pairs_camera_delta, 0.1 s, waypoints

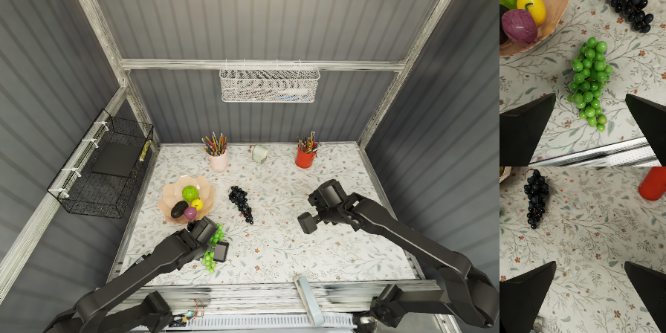R 227 166 781, -28 17 95, 86 -40 32, 86. L -157 282 777, 9 24 97, 98 16 -13, 86. Camera 882, 0 -63 -78

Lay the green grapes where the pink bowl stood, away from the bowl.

R: position x=+64 y=+20 z=-16 rotation rx=+0.4 ry=-0.3 rz=+0.5 | L: position x=+0 y=+0 z=+0 grip=+1
